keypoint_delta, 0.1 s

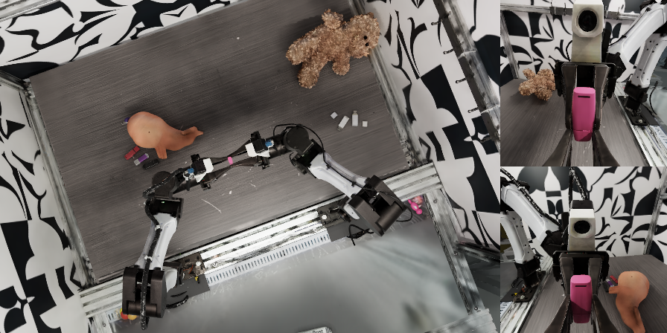R -50 1132 75, -95 -4 -32, -32 4 95, 19. L -65 1153 68, 94 3 35, 35 -7 -93, 19. Camera 1389, 0 100 5, 100 0 0

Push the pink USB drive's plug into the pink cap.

R501522504499503503502510489 L501494500499497502505492491
